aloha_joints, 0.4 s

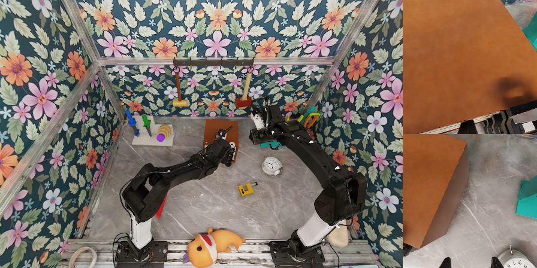R joints 18 97 90 -47 -1 2, 424 -173 212, 54 18 -82, 29 -96 -2, 33. L joints -45 107 72 0 -20 -16, 408 -23 140, 78 -30 -56, -34 -94 2, 0. Camera -119 66 889, 64 1 -77, 0 -100 -1
[-0.784, 1.865, 1.249, -0.004, -0.347, -0.282, 0.00, 0.308, 1.691, 1.577, -0.828, -0.010, 0.027, 0.35]

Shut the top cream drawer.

[-0.779, 1.889, 1.258, -0.010, -0.350, -0.269, 0.00, 0.308, 1.691, 1.577, -0.828, -0.010, 0.027, 0.35]
